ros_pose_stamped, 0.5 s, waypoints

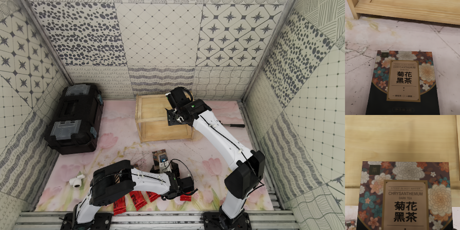R 382 -99 258, 57 4 -82, 11 -99 2, 75. L 239 -17 42, 84 23 -49, 25 -97 -1, 92. Camera -104 -49 882, 63 -2 -78, -1 -100 2
right_pose: {position: {x: 0.3821, y: -0.0988, z: 0.2577}, orientation: {x: -0.953, y: -0.054, z: -0.299, w: 0.006}}
right_gripper: {position: 0.0748}
left_pose: {position: {x: 0.2393, y: -0.0167, z: 0.0416}, orientation: {x: -0.855, y: -0.109, z: -0.502, w: 0.069}}
left_gripper: {position: 0.0921}

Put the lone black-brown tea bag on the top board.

right_pose: {position: {x: 0.4050, y: -0.0950, z: 0.2621}, orientation: {x: -0.949, y: -0.047, z: -0.310, w: 0.015}}
right_gripper: {position: 0.0683}
left_pose: {position: {x: 0.2402, y: -0.0167, z: 0.0461}, orientation: {x: -0.847, y: -0.105, z: -0.515, w: 0.074}}
left_gripper: {position: 0.0928}
